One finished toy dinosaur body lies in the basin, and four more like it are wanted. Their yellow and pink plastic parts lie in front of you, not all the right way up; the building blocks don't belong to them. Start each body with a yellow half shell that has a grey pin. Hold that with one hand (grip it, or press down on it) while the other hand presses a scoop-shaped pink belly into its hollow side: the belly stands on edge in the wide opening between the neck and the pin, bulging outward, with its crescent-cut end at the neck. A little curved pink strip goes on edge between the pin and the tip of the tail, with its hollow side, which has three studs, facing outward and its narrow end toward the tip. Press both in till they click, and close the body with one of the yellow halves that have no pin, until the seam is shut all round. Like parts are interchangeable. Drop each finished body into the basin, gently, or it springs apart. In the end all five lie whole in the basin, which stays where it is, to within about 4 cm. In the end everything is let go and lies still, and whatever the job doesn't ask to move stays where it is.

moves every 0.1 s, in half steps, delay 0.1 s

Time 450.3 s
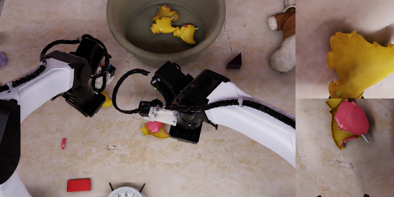C567 R513689309496600506522495597045 L450705329496600499580503441021

R467492531554450451500 L507514494496502493500
R463490534556450453500 L506512492494502493500
R459490535561452456500 L504510491494502493500
R452488537564452461500 L504510491494502493500
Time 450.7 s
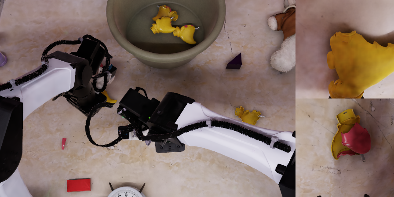C567 R505689308511595530489471595045 L450706330496600499580503441021

R444492531562454468500 L506506490496502493500
R440500523557454471500 L506506490496502493500
R463526516542462469500 L504506493496502493500
R484548510529468466500 L500506492
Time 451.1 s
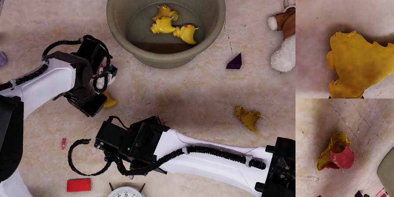C567 R496689308511582556460452578045 L451707330498600499580501440021

R506546515517482471500 L498506492
R515534519513492478500 L497504495
R511514518511496487500
R508506516510500491500
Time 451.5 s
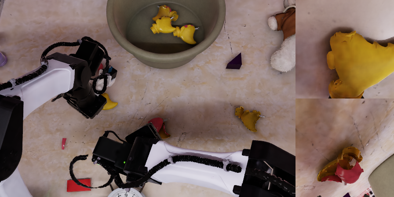C567 R495695308514578561446454571045 L451708328500600497580498439021

R508506515509500494500
R510506514509502494500
R510508514509502494500
R510506514509502494500
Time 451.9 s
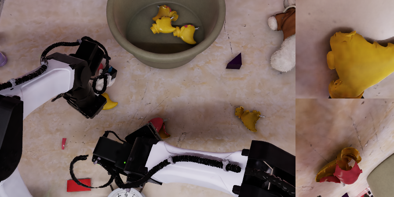C567 R495696308514577562446453570045 L451708329500600497580498439021

R509506510507502494500
R506506507505502495500
R503502503
hold
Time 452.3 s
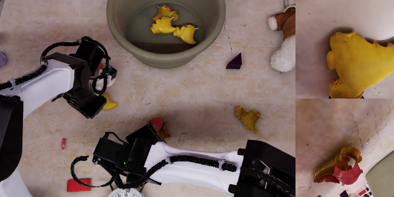C567 R496696309516575565444453568045 L451708329500600497580498440021

hold
hold
hold
R495502505498492499500 L500498500500500502516
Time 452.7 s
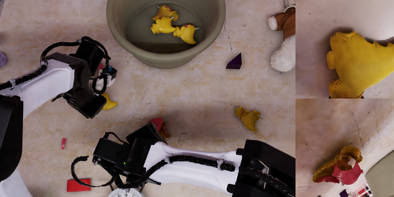C567 R496697309517574565444453568045 L451708329500600497580498440021

R492504510497484495500 L500498500500500502516
R491508513496480493500 L512470524515502492511
R495512514496482493500 L524442547531504482500
R497516513497488495500 L527422549545508474500
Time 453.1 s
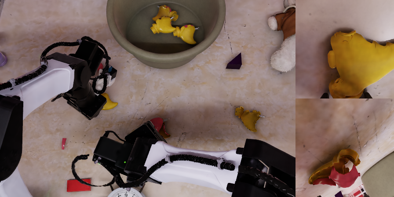C567 R495697311515574566439454565045 L451707329501600499580499439037

R499518513497492497500 L522414540556510467500
R499520513496494499500 L518428524556514467500
R501522510 L520440524554516470500
R501522510 L527448532557518471500
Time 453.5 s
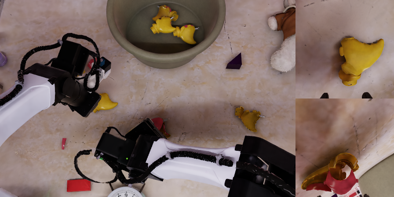C567 R495698313514573567436455563045 L452697331514597521578503437037

R500522508 L530448536557518473500
R500522506 L528448538558516475500
R501522506 L529444540558516475500
R501520504 L527444541558516477500
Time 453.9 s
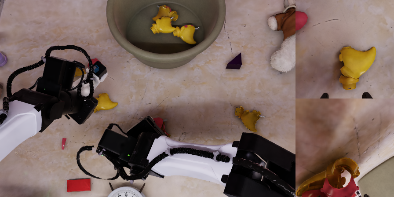C567 R496700315514573567436455562045 L453693331525588540574509433037

R501520504 L526442537559516479500
R499518502 L526442537557516481500
R498516500 L525440535557516481500
R500514498 L525440535555514482500
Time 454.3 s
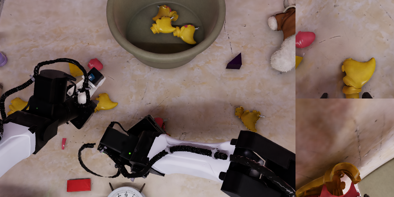C567 R496702316514573567436455562045 L454691332534576556571518432037

R499512496 L525438533556514484500
R501512496 L524438531554514484500
R501512496 L522436530554512486500
R501510496 L518448524547512488500
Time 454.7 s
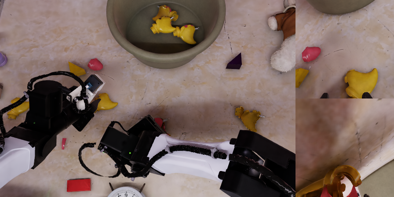C567 R496702316513574566436456562045 L455690333541563566569527432037

R500506498 L515460517539510490500
R500504498 L511476510527510493500
L509492504517508496500
L510492506514506497500
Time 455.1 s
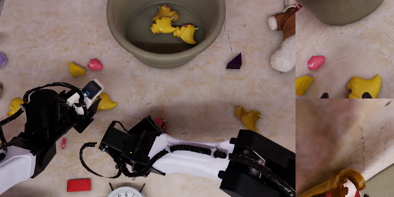C567 R496703316513575565435456563045 L456690333544554571567533434037

L513484509512506497500
L511478512514504497500
L511476512513504495500
L511478512511504495500
